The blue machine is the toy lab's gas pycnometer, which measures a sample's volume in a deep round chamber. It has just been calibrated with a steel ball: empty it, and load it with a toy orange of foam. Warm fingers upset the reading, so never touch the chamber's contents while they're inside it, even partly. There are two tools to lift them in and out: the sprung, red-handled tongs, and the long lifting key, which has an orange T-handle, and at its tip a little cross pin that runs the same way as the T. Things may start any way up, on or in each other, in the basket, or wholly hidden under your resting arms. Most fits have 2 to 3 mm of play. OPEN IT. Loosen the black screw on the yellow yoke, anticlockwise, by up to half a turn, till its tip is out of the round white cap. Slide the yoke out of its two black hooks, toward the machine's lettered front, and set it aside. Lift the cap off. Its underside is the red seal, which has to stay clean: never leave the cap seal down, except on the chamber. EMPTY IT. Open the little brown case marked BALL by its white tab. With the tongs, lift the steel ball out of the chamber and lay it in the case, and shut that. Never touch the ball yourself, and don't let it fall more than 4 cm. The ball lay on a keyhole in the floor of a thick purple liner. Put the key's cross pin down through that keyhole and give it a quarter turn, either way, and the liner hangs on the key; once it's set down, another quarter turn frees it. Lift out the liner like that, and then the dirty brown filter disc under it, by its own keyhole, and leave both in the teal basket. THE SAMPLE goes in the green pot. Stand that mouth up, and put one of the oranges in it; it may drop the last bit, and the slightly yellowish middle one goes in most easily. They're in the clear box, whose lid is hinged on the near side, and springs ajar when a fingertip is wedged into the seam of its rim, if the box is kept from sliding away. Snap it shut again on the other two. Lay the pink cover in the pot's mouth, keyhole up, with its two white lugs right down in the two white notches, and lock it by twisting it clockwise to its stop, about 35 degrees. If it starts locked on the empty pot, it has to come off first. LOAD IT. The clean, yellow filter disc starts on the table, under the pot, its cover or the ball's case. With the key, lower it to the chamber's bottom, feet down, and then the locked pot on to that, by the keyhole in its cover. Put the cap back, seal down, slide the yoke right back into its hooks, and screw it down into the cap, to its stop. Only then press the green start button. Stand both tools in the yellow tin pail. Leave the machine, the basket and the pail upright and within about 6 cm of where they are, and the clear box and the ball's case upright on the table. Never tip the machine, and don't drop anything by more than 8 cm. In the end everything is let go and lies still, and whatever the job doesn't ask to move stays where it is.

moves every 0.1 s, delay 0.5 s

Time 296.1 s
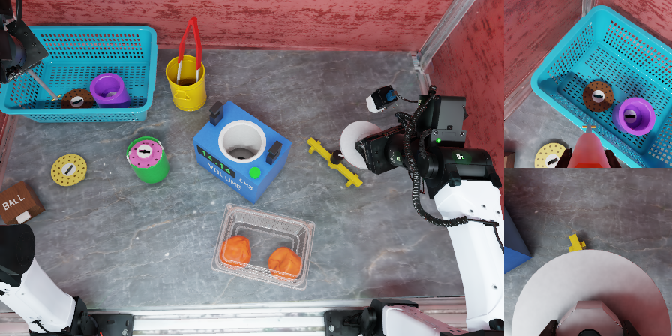C567 R567664337477580556593500538036 L403635356463577552576492565018

L504528462491487501490
L501529469494488502490
L498526478497489503490
L496527482498490503490
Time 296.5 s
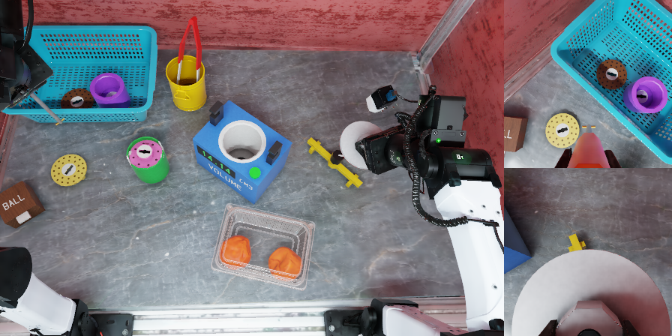C567 R567664337477580556593500538036 L406638346461581544569493572018

L497521488500491503490
L497516491501493503490
L497509493501495503490
L497508493501496503490
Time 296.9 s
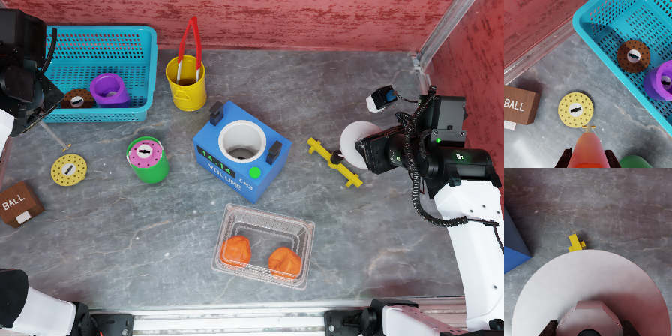C567 R567664337477580556593500538036 L409647337457584535562499579018

L496508494500496503490
L496511493499496503490
L497512493499497503490
L497512492499497503490
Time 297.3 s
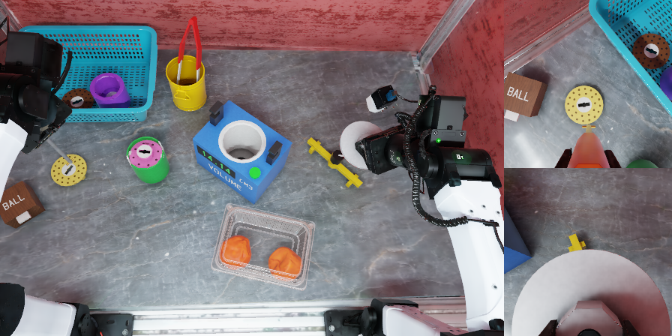C567 R567664337477580556593500538036 L409653334455583532557499582018

L497510492499497503490
L497506493499498503490
L497504494498498503490
L497503494498498503490
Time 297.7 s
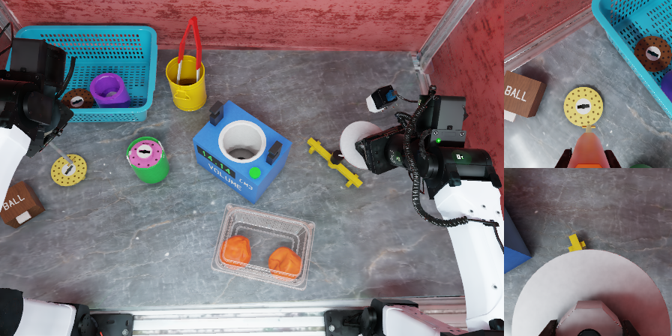C567 R567664337477580556593500538036 L408656334454582532555498584018

L497503493498498503490
L497503493497499503490
L497503493497499503490
L498503493497499502490
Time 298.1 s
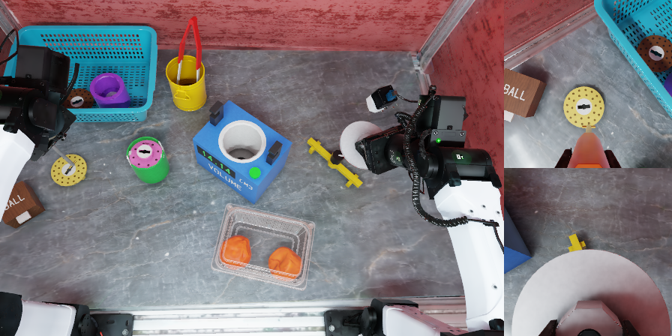C567 R567664337477580556593500538036 L408657334453582533554497584018

L498503493497499502490
L499502495
L499501496
L499500498
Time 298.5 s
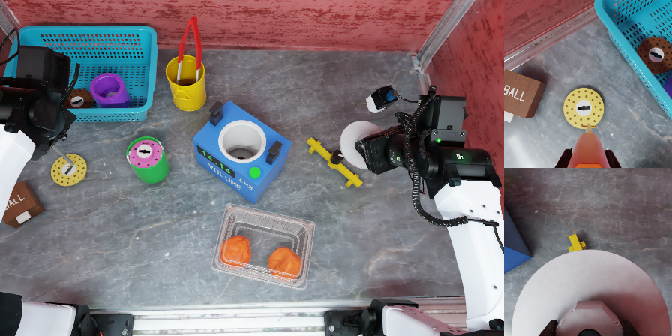C567 R567664337477580556593500538036 L408657334452581532554498584018

hold
hold
hold
hold
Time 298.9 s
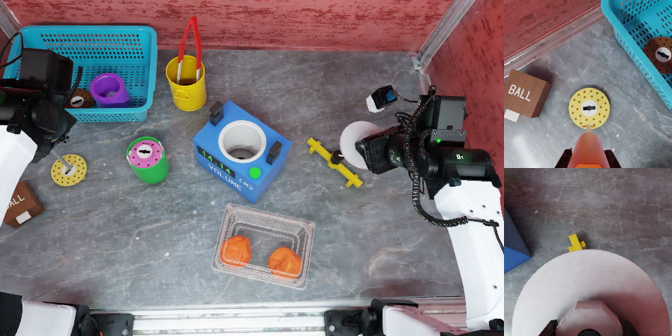C567 R567664337477580556593500538036 L408658333450581531553501585018

L496501504501499499490
L492503507
L486506512503497499490
L482509517503496499490
L486510516502497499490
L491515514503497499490
L495519511504498499490
L496519509504498499490
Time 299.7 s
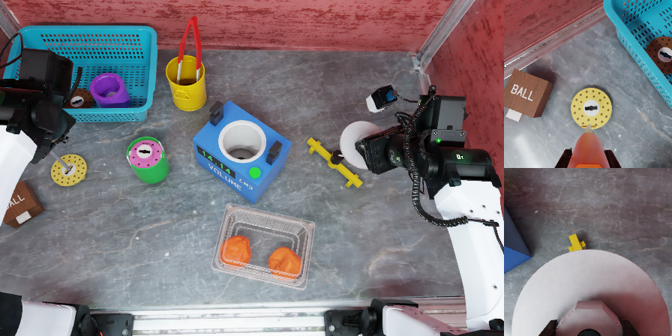C567 R567664337477580556593500538036 L406658333450581530552500586018

L497513508504498499490
L498506509506498499490
L499505507505498499490
L499504505504498499490
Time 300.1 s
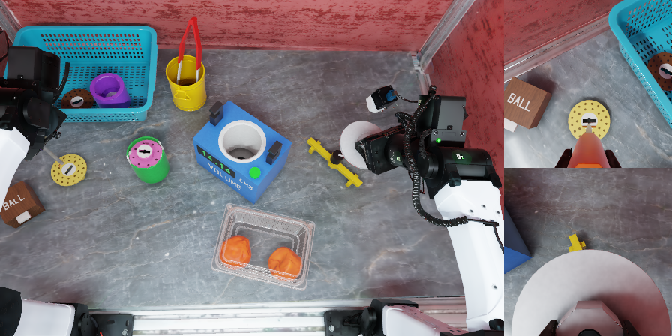C567 R567664337477580556593500538036 L402662335449580530548498588018

L499504505502498499490
L499505506
L499506506500499500490
L499507506
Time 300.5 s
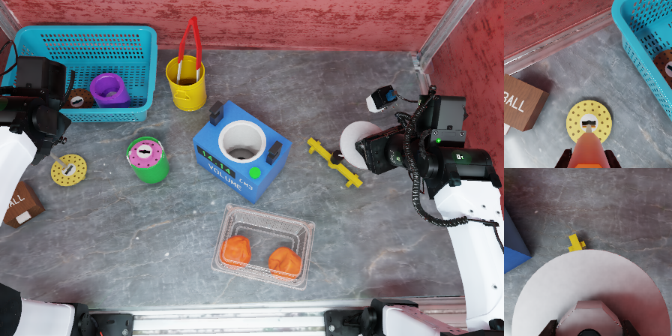C567 R567664337477580556593500538036 L402666335448580530547497588018

L499506505
L498506505
L498506505
L498506505
